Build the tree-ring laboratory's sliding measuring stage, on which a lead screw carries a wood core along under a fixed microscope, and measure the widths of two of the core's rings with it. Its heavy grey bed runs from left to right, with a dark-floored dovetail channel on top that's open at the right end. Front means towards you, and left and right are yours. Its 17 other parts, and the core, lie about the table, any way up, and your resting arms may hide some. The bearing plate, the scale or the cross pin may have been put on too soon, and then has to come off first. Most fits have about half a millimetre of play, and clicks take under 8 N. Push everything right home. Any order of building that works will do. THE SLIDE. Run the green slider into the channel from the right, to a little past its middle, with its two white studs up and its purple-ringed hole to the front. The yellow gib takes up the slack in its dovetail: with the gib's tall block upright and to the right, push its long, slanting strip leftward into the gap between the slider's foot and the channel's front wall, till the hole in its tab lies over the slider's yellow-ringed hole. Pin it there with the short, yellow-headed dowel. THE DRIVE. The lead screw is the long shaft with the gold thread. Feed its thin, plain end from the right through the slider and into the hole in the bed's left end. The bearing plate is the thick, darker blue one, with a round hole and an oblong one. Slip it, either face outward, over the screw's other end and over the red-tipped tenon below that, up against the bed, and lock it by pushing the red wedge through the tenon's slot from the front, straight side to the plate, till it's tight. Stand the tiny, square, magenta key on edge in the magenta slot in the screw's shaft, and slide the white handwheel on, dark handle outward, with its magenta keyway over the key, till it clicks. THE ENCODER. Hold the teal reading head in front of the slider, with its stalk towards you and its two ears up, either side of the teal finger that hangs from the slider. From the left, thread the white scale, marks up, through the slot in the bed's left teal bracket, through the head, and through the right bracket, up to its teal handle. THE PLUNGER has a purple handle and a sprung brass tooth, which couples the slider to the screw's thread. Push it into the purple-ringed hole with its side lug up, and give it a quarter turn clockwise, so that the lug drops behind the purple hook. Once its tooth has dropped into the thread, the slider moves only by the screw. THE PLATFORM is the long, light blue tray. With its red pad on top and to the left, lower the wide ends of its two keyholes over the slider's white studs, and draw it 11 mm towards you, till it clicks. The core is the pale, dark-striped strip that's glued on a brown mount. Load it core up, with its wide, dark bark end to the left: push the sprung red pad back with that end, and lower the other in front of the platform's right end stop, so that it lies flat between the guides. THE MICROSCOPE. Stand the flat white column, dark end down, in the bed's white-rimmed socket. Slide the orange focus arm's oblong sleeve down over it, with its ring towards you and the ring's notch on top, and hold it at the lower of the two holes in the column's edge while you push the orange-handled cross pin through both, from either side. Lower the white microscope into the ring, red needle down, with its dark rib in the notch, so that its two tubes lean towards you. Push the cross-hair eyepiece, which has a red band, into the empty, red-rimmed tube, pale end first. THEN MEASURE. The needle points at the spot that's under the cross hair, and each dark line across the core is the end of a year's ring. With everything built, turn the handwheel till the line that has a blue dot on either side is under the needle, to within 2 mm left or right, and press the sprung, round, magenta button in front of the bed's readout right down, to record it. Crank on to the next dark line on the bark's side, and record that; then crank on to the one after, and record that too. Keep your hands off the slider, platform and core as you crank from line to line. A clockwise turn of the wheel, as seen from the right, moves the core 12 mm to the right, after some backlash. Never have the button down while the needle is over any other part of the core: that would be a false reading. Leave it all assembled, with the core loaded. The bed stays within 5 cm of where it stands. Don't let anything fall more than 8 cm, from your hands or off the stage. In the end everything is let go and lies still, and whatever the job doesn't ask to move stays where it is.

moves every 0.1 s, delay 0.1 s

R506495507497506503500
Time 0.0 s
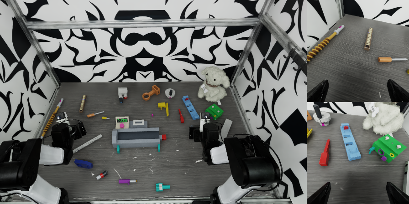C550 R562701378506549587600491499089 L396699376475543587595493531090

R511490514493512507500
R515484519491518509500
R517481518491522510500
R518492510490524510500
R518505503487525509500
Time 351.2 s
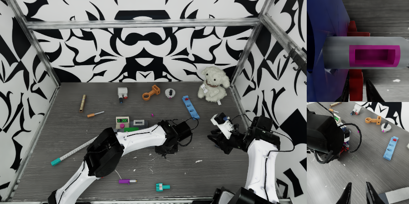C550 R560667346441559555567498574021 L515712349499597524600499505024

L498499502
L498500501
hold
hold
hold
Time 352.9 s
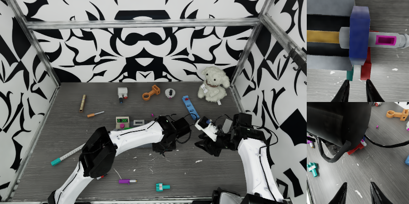C550 R547673341436567538553504585036 L511704348497597522600501510024

R480523487492493490500 L471465487498487495516
R479523487492492490500 L468465484497487495509
R481522486494492490500 L467464482497486494500
R483522486494493489500 L467465480496485494500
R482522484495492488500 L464468478495484494500
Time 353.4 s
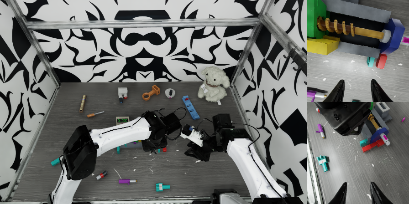C550 R536681334439577518538508592036 L499692344496598522597499524039

R489516490497496491500 L475476482496488495500
R491516490498496491500 L474479480496488495500
R490517488498495490500 L471481477496487495500
R485519483498492489500 L463479473495485495500
R490515488499495491500 L473480480496488495500
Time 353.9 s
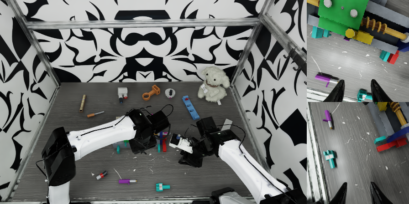C550 R530687328446584508529509595036 L489686340496598519593497537039

R493515488500496491500 L473481479496488495500
R492516487502495490500 L471486476495487496500
R488518481502492489500 L462488470494485496500
R492513488502495491500 L472487476496488496500
R495513490503496491500 L472488475496488495500
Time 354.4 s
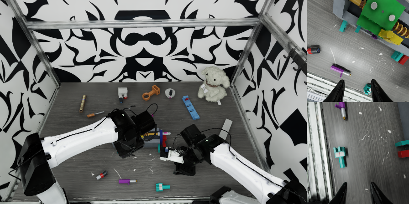C550 R524693317457590498513508599036 L476680332496599516585495552039

R494514489504496491500 L470491474496487496500
R492517482504492489500 L462494469494485496500
R495513488504495492500 L472493475495488496500
R497512490505496492500 L472495474495487496500
R496512488507495492500 L470499471495486497500
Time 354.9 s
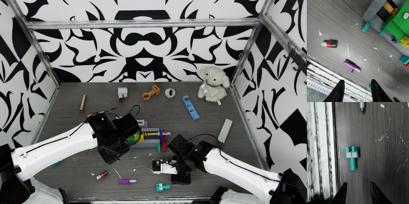C550 R521697310467594495502506600036 L465676326497599514577494563039

R494514482508492491500 L463502466494484497500
R496511489506495493500 L460503471494480496500
R500507500505501496500 L459506478493477495500
R501503507504504498500 L463512496492475496500
R501502507503503499500 L468515509492475496500
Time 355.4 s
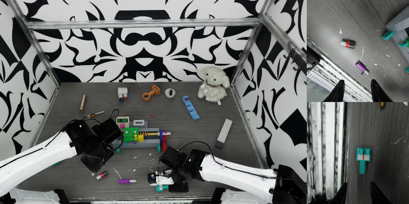C550 R519701304475597497492501600036 L452677319498599511563493577039

R500502505503502500500 L482511509494483496500
R500502504 L485512512495485494500
R500502503 L484513514495484493500
R500500503 L485512513496486494500
R499499502 L482513513496486494500
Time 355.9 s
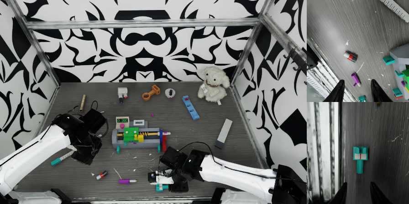C550 R520702305476597500495499600036 L440681325498600504536497593039

L480514513497486493500
L482512511497488493500
L480513510498487493500
L478513510499487492500
L480512508499488493500
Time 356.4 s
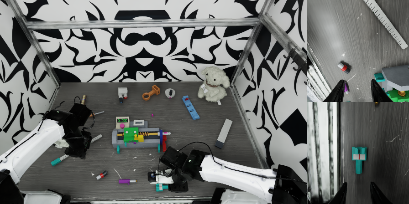C550 R519701305476597501495498600036 L428685333501600501512499599039

L477513507499487493500
L476513507500487492500
L478512505500488492500
L475512503501487492500
L474512502501486492500
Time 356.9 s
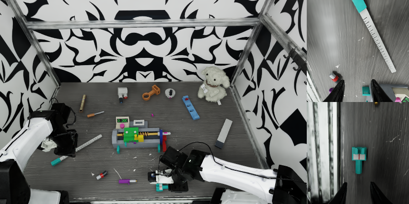C550 R519701305476597501495498600036 L415689337505600500491500600039

L477511501501487493500
L475512500502487493500
L474513498503487493500
L476512497503488493500
L475512495504487493500
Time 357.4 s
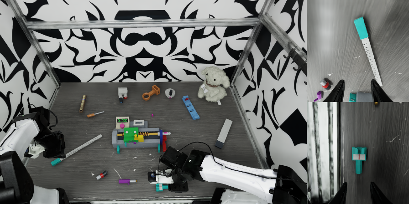C550 R519701305476597501495498600036 L400694337510599503467500594039

L476511494504487493500
L481509495504489493500
L485509495504491494500
L489508496505493494500
L494506496504495495500
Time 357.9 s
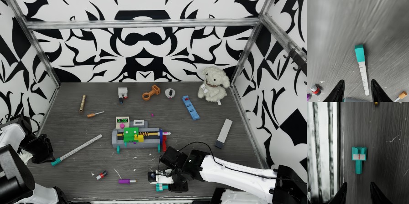C550 R519701305476597501495498600036 L389697334512599507451500587039

L495506497504496495500
L497505498504496496500
L496506496503495496500
L500504498503497496500
L502504499503498496500
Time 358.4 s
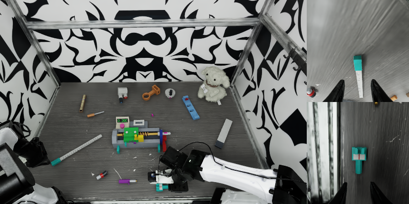C550 R519701305476597501495498600036 L382699332513599510443499582039

L502504499503498496500
L501504497503497496500
L501505497503497496500
L501504497503497496500
L503504499503498496500
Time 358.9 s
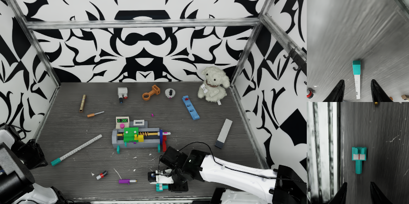C550 R519701305476597501495498600036 L380700330513598512439499579039

L505503500503499496500
L507502502503500496500
L508502502503501496500
L508502502502501496500
L508502502502501497500
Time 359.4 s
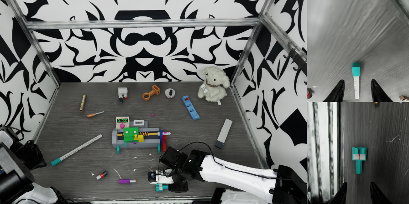C550 R519701305476597501495498600036 L379700330514598513438499579039

L507501501502500497500
L505501501
L503499501
L501498501
hold
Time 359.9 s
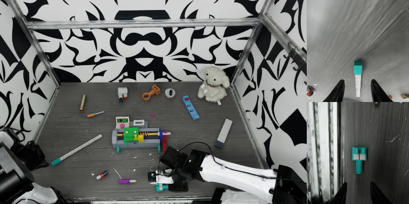C550 R519701305476597501495498600036 L381701330517598514438499579039

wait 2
R496509501
R494517501500501499500
R493521501
R493522501
R492518503
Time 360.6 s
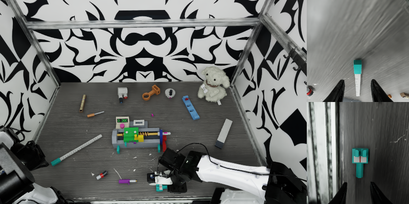C550 R519705305477597500495499600036 L381700330517598515438499579039

R492515504
R493513504
R495510503
R496510503
R497511502
